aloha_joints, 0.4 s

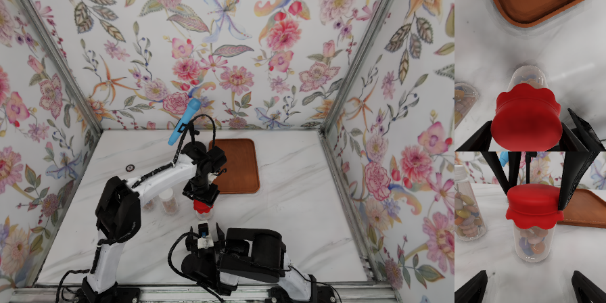R joints 77 121 36 54 67 29, 223 12 44, 97 14 -20, 15 -99 1, 87. L joints -43 123 108 -75 1 -19, 300 20 105, -1 0 -100, -40 -91 0, 69. Camera -131 -63 894, 64 -1 -76, -1 -100 0
[-0.758, 2.151, 1.878, -1.315, 0.024, -0.339, 0.74, 1.352, 2.120, 0.629, 0.950, 1.161, 0.497, 0.93]

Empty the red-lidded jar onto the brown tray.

[-0.762, 2.156, 1.878, -1.315, 0.024, -0.329, 0.59, 1.358, 2.135, 0.638, 0.983, 1.213, 0.478, 0.92]
